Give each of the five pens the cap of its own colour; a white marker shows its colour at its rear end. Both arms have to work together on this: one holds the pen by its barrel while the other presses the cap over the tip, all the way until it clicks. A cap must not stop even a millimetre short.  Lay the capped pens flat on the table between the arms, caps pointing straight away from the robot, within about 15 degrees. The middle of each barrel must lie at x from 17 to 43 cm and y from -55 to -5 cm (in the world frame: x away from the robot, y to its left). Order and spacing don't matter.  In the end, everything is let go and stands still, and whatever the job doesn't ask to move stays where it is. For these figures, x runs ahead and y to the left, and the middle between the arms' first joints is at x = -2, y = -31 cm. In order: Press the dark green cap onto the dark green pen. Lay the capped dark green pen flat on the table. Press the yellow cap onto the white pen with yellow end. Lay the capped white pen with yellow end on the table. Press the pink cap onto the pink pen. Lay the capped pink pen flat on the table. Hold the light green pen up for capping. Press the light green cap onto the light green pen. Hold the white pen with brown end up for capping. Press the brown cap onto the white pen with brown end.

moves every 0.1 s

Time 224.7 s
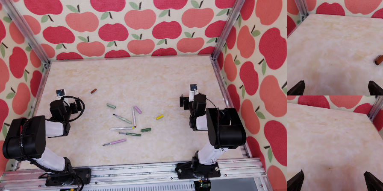C558 R570712391507537593598481500093 L397714378482541589598496522094

R494499496498496501460 L507497498499503500460
R489498492497492501460 L513493496499506500460
R472498481492482502460 L532496490497513500460
R459496472489473502472 L548499485497521500479
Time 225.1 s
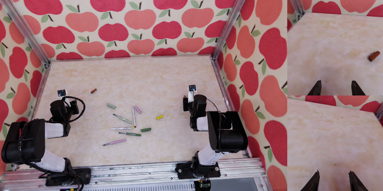C558 R566712388498541591598483510040 L402713376488543589599495515039

R441498460482460501482 L569505477494530501489
R426505448476451499495 L581508472491536501500
R424508446474449497500 L589506470491540503500
R430507447475451496500 L591505468491541504500
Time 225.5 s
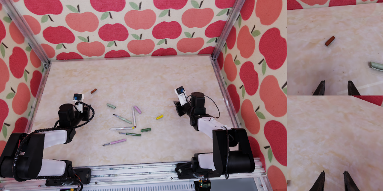C558 R547710379466554577587486548030 L423714370515548586599495485034

R449508454479462495500 L590509464490541505500
R464507462483471496500 L589510463489541506500
R480507473488482497500 L587506465491541507500
R490505483492490499500 L587500470493541507500
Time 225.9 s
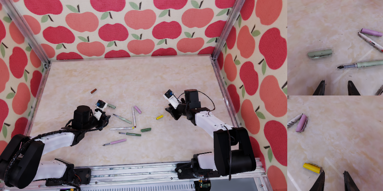C558 R533713369447567552565493575030 L456716357550559563580496440034

R495502490495495500500 L586501470494541508500
R495499494497496501500 L585505468494540509500
R495497497498497501500 L581505467495539509500
R495496498499497501500 L577504468496537509500
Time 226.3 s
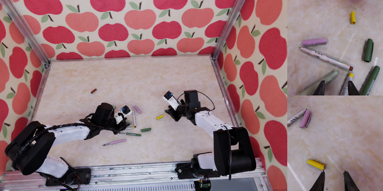C558 R532714367446569549563495577030 L485718348566566535549497413034

R496496499 L562502474498531508500
R497498499 L548502478498526506500
L527502485499517505500
L514502489499511503500
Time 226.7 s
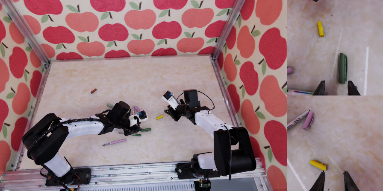C558 R531713366445569547562496578030 L500718342569571518527498404034

L506501493499507502500
L505499495499505501500
L506498497500504500500
L506497498500504500500
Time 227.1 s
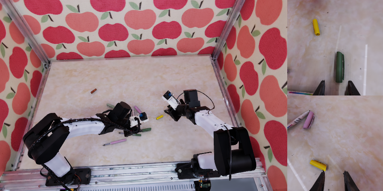C558 R531713366444569547562496578030 L500719341568572516525498403034

L506496499500503499500
L506496499500503499500
L505497499
L503498498
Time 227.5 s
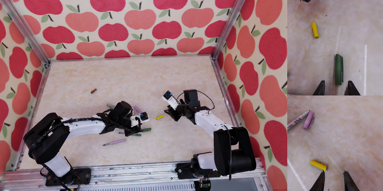C558 R531713366444569547562496578030 L501718341569571514523498403034

hold
hold
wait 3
L503500501
L507500501
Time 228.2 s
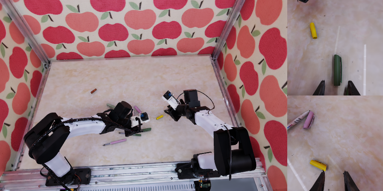C558 R531713366444569547562496578030 L502718340569571513522497402034

L515501503
L521501504
L522505505
L520509506
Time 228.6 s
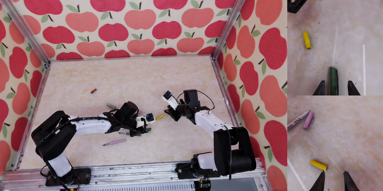C558 R531713366444569547562496578030 L508720339569572511518497402034

L512516507501497501500
L507519508501496500500
L503517509502496499500
L502514509502496498500
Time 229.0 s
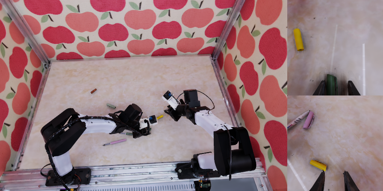C558 R531713366444569547562496578030 L511726340568573510518496402034

L501510507502497498500
L499508505502497499500
L497506504501497500500
L496505503501497500500
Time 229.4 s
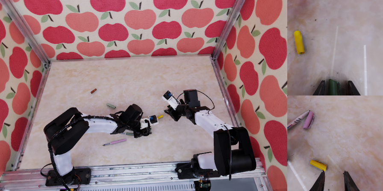C558 R531713366444569547562496578030 L512727341569571511518497402034

L495506502501497500500
L495506502500496500500
L495507502500496501500
L495506502500497501500
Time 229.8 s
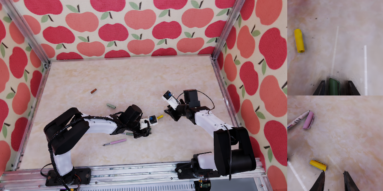C558 R531713367444568547562496578030 L512727341569571512520497402034

L497503502500498501467
L497503501500498501467
L497503499499499501485
L497503499499500501485
